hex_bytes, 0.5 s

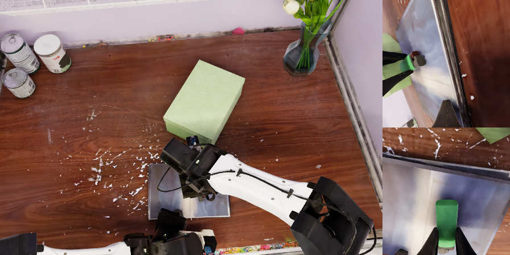R 8 827 227, -3 99 14, 98 0 20, 23. L -51 841 155, 22 70 68, -23 71 -67, 0. Camera 874, -2 90 43, 100 2 0

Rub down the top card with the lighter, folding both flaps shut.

7D791780B7D67F780CFFF7F28058037FC80580DFFF
